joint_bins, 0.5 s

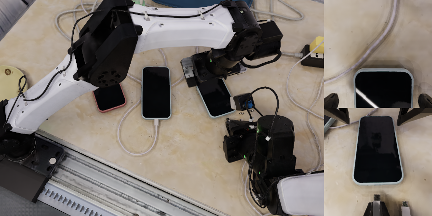R joints 32 86 8 40 -9 -5, 247 -124 25, 61 53 -59, 66 -75 -1, 9. L joints -48 147 129 -77 -19 -92, 358 -19 32, 22 26 -94, 67 -74 -5, 93. Camera -88 -94 702, 41 18 -89, 40 -91 0

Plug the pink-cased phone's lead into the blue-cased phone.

129 138 128 138 127 129 0 128 129 121 137 128 127 255
